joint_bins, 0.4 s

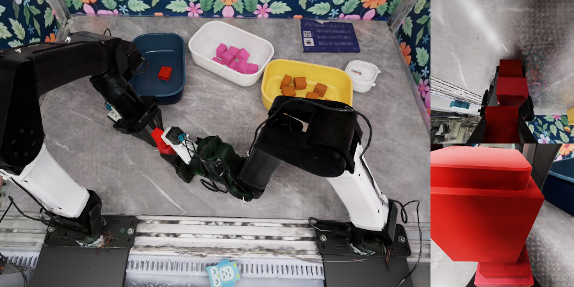R joints 68 129 45 65 6 1, 207 152 18, 45 83 -32, 88 -47 0, 32. L joints -12 93 60 -67 30 -72, 207 172 88, -28 -45 -85, 88 -48 -4, 31. Camera -133 20 693, 48 2 -88, 3 -100 0

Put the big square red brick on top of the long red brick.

128 128 128 128 128 128 67 127 128 127 129 127 126 51
